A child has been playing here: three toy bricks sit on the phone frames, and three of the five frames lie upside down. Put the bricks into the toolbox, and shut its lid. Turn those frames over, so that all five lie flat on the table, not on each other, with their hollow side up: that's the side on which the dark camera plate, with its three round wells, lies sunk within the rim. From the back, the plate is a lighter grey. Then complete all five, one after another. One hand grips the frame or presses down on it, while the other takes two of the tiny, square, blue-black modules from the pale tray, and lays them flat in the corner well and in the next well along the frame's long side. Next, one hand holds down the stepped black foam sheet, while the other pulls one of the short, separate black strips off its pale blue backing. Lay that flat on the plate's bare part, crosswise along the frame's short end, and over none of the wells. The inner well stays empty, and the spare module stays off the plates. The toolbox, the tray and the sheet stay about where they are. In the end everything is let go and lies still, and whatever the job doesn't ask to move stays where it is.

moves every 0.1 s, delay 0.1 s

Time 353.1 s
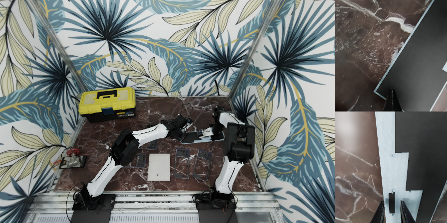C551 R572718367501600499492501600022 L524720375540586533562501421000

L513486507504501493500
L513486507504501493500
L512487507503501494500
L510487506503500495500
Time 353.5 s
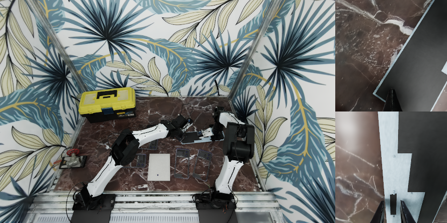C551 R572719366501600498491502600022 L525720376542585533561501421000

L508487505503500496500
L507487505502500496500
L505488504502500497500
L504489504502500497500
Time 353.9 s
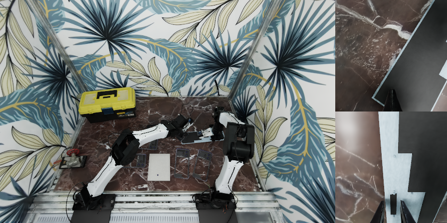C551 R572719366501600498491502600022 L527719376544583533561500421000

L502493502
L501494501
L500495500
L499496500
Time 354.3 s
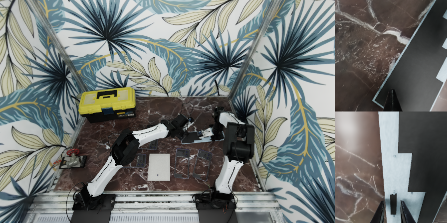C551 R572719366501600498491502600022 L528718377545582534561500421000

L499496500
L499496500
L499496500
L499496500
L500496500
L500496499
L500496500
L499497500
L499497500
R500503499499500500500 L499500499500500501500
R500507498498500501500 L499504499499499501500
R500510497497500501500 L498508499
R500512496496500501500 L497512499
R500510497497500501500 L496515498
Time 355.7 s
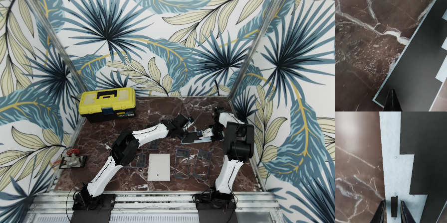C551 R572720366500600497491503600022 L528718377545582534561500421000

R500508497 L496517497
R500508497 L497512498
R500509497 L498509499
R500508497498500501486 L497509499
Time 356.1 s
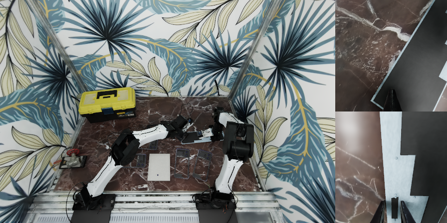C551 R572720366500600496491504600022 L527720376546582535561500421000

R500508497498500501486 L497509499
R500508495497500501493 L497509499
R500508493496500501500 L497509498
R500508493496500501500 L497509498
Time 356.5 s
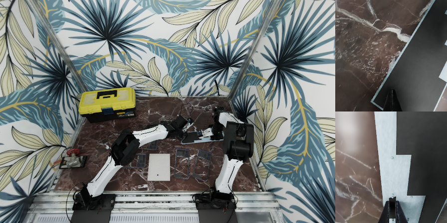C551 R572720367500600497491503600008 L527720377546582535561500421000

R500508493496500501500 L497508498
R500499496499500500500 L497508498
R500490498502500500500 L497508498
R501482500505500499500 L497508498
R501474502508500499500 L497508498
R501465504511500498500 L497508498
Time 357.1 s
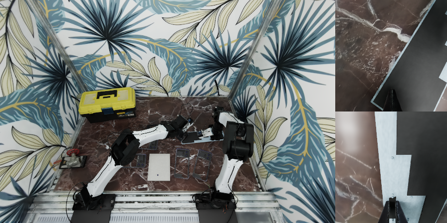C551 R572720367500600497491503600008 L527720377546582535561499421000

R502458508514500498500 L497508498
R502455511515500498500 L497508497
R502457511514500498500 L497508498
R501468508510500498500 L497507498
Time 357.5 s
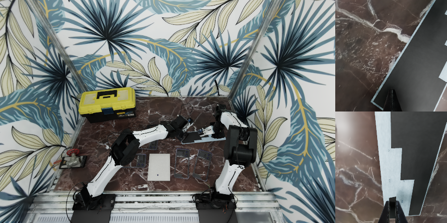C551 R573712368502600506491494599008 L527720377546581535561499421000

R501477506508500499500 L497507498
R501481505506500499500 L499502499
R501482505506500499500 L500497500
R501482505506500499500 L502481501501501500500
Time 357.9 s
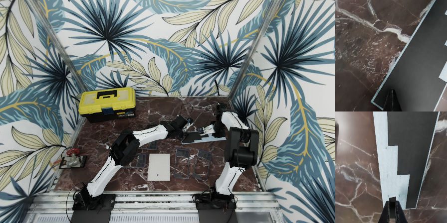C551 R573709368502600508491492599008 L527720377546582535561499421000

R501482506506500499500 L504465503503501497500
R501483505506500499500 L507449506506500493500
R501488504504500499500 L509433507508500490500
R480496482502511502500 L510417509511501487500
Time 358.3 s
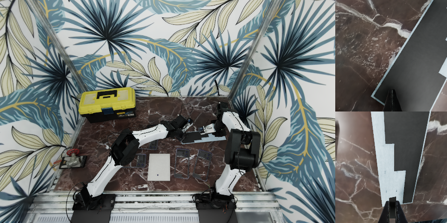C551 R573706369503599513491488599008 L526719375544584533561499421000

R460503460500521505500 L512405511513500484500
R445509441498530508500 L491412506512497487514
R439510439498535509500 L468427498510495492509
R458521456493530505500 L443445491507491496517
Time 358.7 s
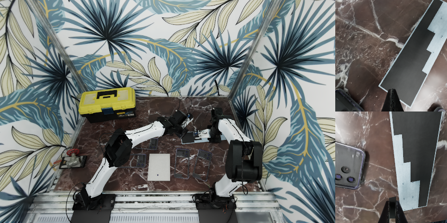C551 R561705356501599512506488599008 L524705374547580537562499421007

R475533469488524502500 L433453493506489497509
R490534484487516500500 L427455498506487497517
R497531487488511499500 L427455500506486497511
R499520492493506499500 L428457498506487497516
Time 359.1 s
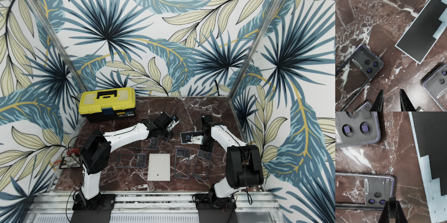C551 R552711347500600503525497597008 L499700367538584538569502427027

R498513495496504500500 L427462494505487498511
R498511496497502500500 L425466491504488498517
R498511496497502500500 L424469490502488499511
R498511496497501500500 L423471489502488499517
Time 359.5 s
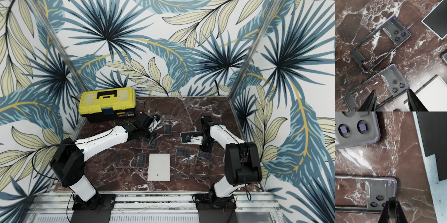C551 R552712346500600501528499596008 L473695362530586541578503438048

R498511496497501500500 L424473487501489499511
R498510496 L424476484500491499517
R498506497 L425478483499492499511
R498502499 L426480481498493499517
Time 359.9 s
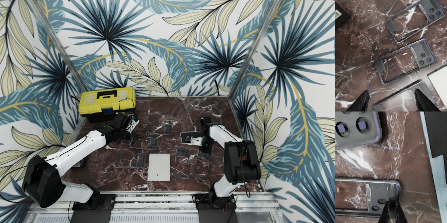C551 R552715345500600498530501596008 L445691358520588542588503452069

L427482480498495499511
L427483478498496498516
L428484478498497498511
L456485485500501498506
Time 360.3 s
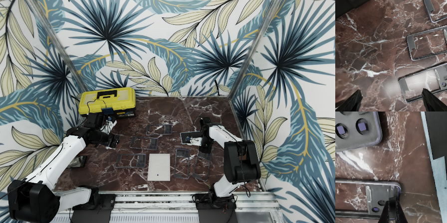C551 R552715345500600499530501595008 L417688352513591539594501467089

L486487492503506498500
L507486500505509498500
L508484505507507498500
L506484507508505498500
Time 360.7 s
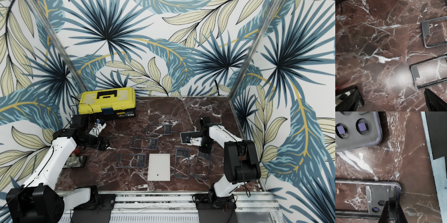C551 R552715345500600499530501596008 L407689347513593534595498469092

L505483508508504499500
L504484508508503499500
L503487508507502499500
L501491508505501500500
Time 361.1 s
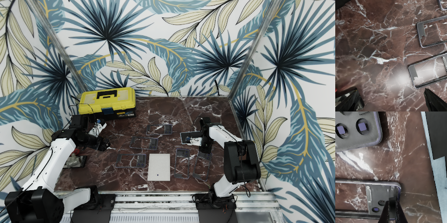C551 R552715345500600499530501596008 L409687347515592536594498465092

L500494507503500500500
L499496505
L499499503
hold
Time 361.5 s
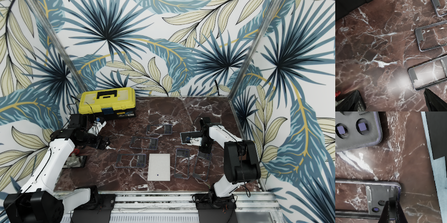C551 R552715345500600499530501596008 L409684349516590540593499464092

L500502500
L500502500
L500502499
L499502499
hold
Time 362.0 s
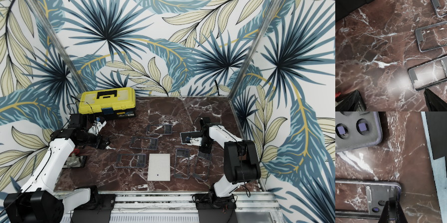C551 R552715345500600498530501596008 L409685349516590540593499464092

hold
R499503499
R497505498
R498507499
R498507502
R500507505
R500506505
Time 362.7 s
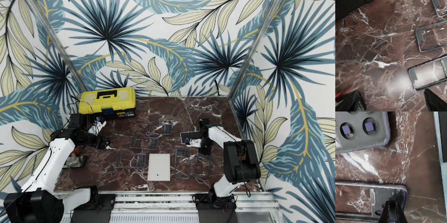C551 R551716344500600497529503596008 L409685349516590540593499464092

R500505505
R500503505
R500502505
R500502504
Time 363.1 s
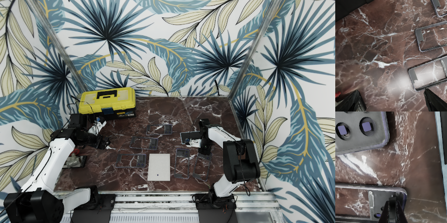C551 R551718344500600497529503596008 L409685349516590540593499464092

R500502504
R500502503
R500501502
hold
